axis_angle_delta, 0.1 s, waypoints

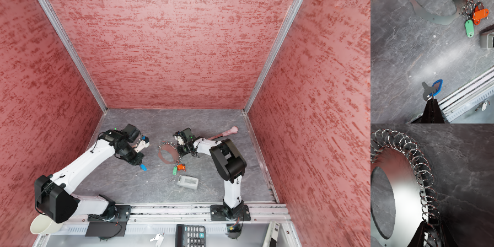R 351 -45 21, 27 41 -87, 57 -80 -20, 20. L 208 164 161, 2 -23 -97, -50 -84 19, 1. Camera -125 -58 894, 63 -2 -78, -1 -100 2

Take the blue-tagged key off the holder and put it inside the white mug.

right position: -0.3 1.2 -0.1; rotation: 0.00 0.05 1.00 10.5; gripper: 0.0
left position: -0.6 7.7 0.6; rotation: 0.86 -0.44 -0.25 12.9; gripper: 0.0
